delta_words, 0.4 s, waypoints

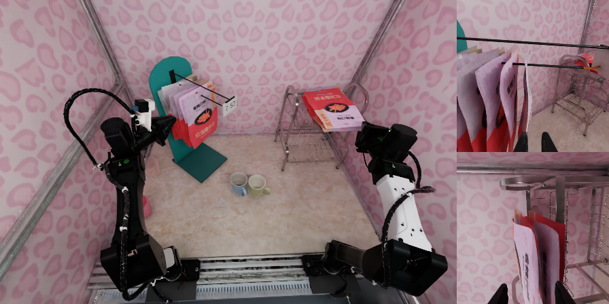R 507 482 539, 18 19 97, -1 98 -19, 37. L -197 418 515, 64 -3 77, 77 -7 -64, 13. Camera 870, 0 75 66, 100 0 0

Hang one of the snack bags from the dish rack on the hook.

R left 1 away 11 tipnear 1 ccw 1 close 1 L right 0 open 1
